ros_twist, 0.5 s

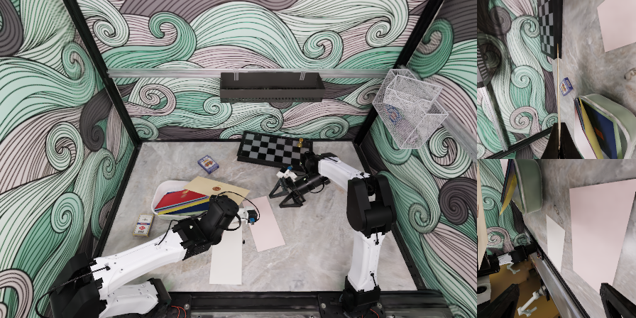R 327 -95 110, -24 82 -52, 2 -53 -85, 86. L 286 99 194, 88 -13 -46, -45 10 -89, 1. Camera -128 53 884, 65 0 -76, -1 -100 0

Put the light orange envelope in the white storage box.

right_twist: {linear: {x: 0.020, y: 0.042, z: 0.006}, angular: {x: 0.23, y: -0.28, z: 0.24}}
right_gripper: {position: 0.086}
left_twist: {linear: {x: 0.036, y: 0.091, z: -0.020}, angular: {x: -0.03, y: 0.01, z: 0.31}}
left_gripper: {position: 0.000}
